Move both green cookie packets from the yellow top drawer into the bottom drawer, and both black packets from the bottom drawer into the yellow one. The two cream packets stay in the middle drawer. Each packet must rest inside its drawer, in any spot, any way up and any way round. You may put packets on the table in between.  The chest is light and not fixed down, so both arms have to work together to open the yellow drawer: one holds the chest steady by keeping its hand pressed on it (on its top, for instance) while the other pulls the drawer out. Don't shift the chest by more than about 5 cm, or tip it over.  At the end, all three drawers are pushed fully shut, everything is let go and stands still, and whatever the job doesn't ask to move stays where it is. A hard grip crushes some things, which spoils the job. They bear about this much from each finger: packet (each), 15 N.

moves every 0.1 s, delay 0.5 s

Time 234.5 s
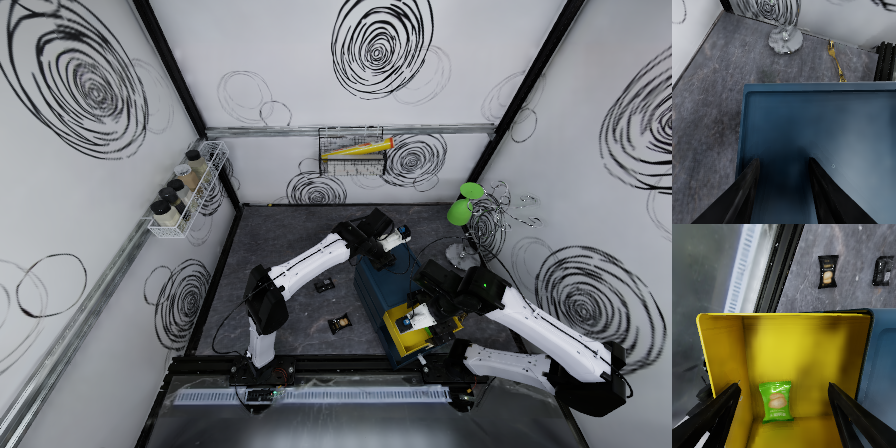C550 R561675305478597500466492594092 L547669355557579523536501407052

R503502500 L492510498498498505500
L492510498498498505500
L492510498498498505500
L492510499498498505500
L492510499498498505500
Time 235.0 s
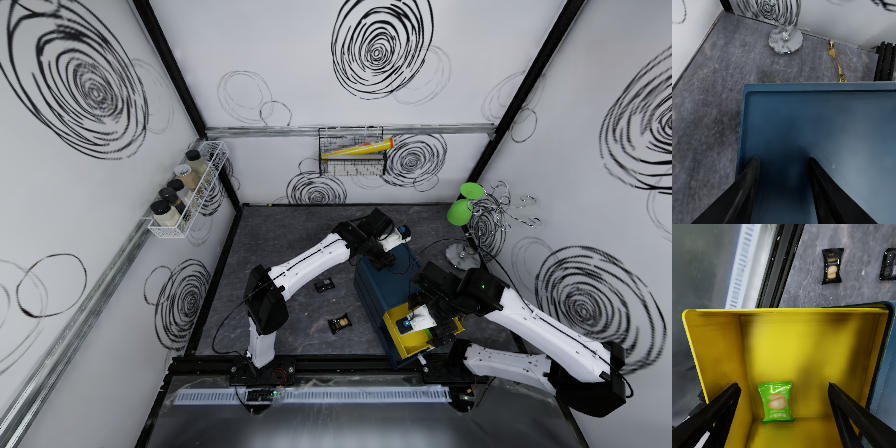C550 R562677304480598499467494594092 L547669355557579523536501407052

L492510498498498505500
L492510498498498505500
L492510498498498505500
R499500500500499500494 L492510498498498505500
R499500501500499500494 L492510498498498505500
R498489503500499502488 L492510498498498505500
R496478506501500503488 L492510499498498505500
R491466515507502509488 L492510499498498505500
R487460523513504514488 L492510498498498505500
R489471519511504511488 L492510498498498505500
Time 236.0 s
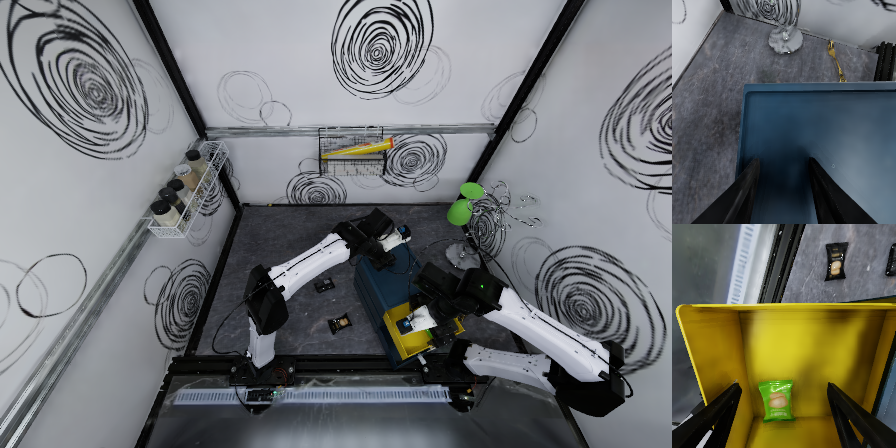C550 R563678304482598498467496594089 L547669355557579523536501407052

R495474524513508511488 L492510498498498505500
R501475531514513510488 L492510498498498505500
R508476538516519510491 L492510498498498505500
R513476540516521509500 L492510498498498505500
R518481539515523507500 L492510499498498505500
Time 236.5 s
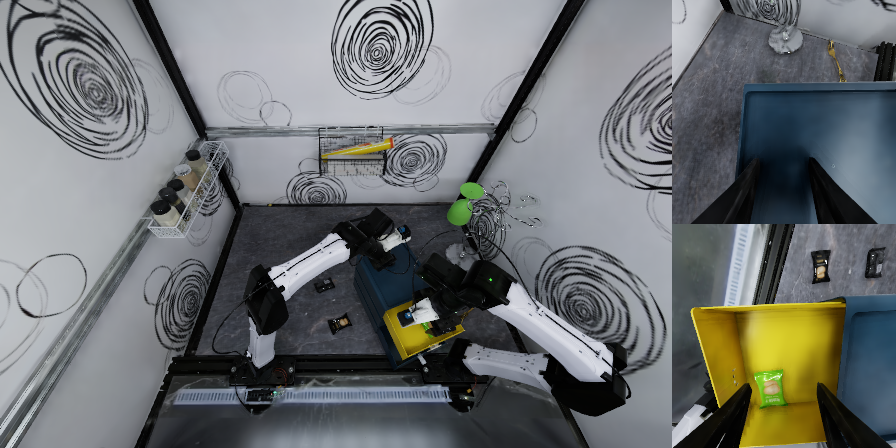C550 R562670307478598503471491595067 L547669355557579523536501407052

R522483538514524506500 L492510499498498505500
R524485536513524504500 L492510498498498505500
R527487534512525503500 L492510498498498505500
R529490531511525502500 L492510498498498505500
R532491530511525502500 L492510498498498505500
